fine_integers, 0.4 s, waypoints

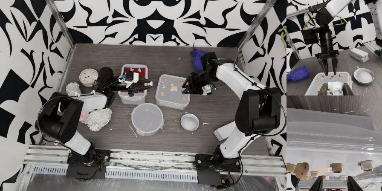R 337 -156 109, 3 54 -84, -100 6 0, 31. L 285 29 232, 2 -100 4, -97 -3 -25, 20. Camera -99 29 843, 47 3 -88, 5 -100 -1
33732,-15586,10938,-18375,19472,5446,3099,28473,2857,23218,10751,-13554,14321,2006

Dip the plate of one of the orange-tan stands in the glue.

33596,-14729,12130,-21762,21982,-311,3134,28472,2849,23224,10780,-13545,14299,0
